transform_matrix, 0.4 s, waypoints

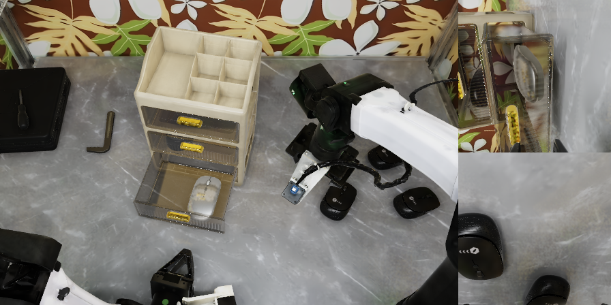R 296 -166 120, 16 -1 -99, 61 79 9, 73. L 139 84 56, 94 -23 -25, -24 7 -97, 21. Camera -125 4 779, 57 0 -82, 0 -100 0
right matrix: -0.780 0.606 0.157 0.296 0.613 0.790 -0.005 -0.166 -0.127 0.092 -0.988 0.120; gripper: 0.073
left matrix: -0.243 -0.238 0.940 0.139 -0.970 0.075 -0.232 0.084 -0.015 -0.968 -0.249 0.056; gripper: 0.021

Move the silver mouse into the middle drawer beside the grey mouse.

right matrix: -0.910 0.388 0.146 0.253 0.400 0.914 0.064 -0.052 -0.109 0.116 -0.987 0.144; gripper: 0.074
